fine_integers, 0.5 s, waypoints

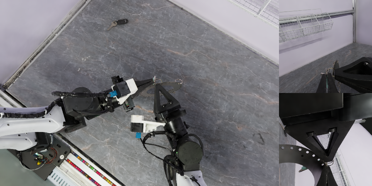R 339 62 209, 51 83 22, -4 -24 97, 2. L 334 95 218, 86 -51 7, -49 -85 -18, 2. Camera 169 7 769, 22 16 -96, 58 -81 0
33882,6180,20871,5610,16683,21517,154,33424,9549,21799,18615,-6989,20961,190

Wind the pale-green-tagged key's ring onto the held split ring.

32874,6963,17589,5855,18216,21218,0,33130,9690,22441,18042,-6759,21437,0
